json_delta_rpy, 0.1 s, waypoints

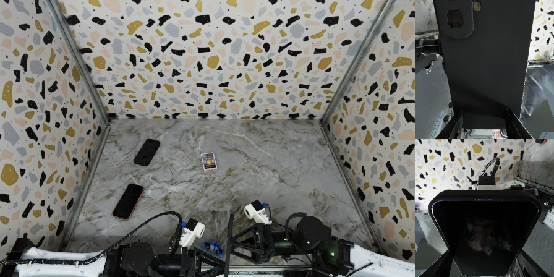R 40 -17 263, -3 100 -4, 0 -4 -100, 74. L -9 25 257, -3 -100 5, -1 5 100, 45. Camera -138 62 889, 65 -1 -76, 0 -100 1

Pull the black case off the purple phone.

{"right": {"position": {"x": 2.5, "y": 1.3, "z": -3.2}, "rotation": {"roll": -0.6, "pitch": 0.9, "yaw": -1.3}, "grip": 0.53}, "left": {"position": {"x": 3.0, "y": -7.7, "z": 2.9}, "rotation": {"roll": -0.4, "pitch": 0.0, "yaw": 1.8}}}
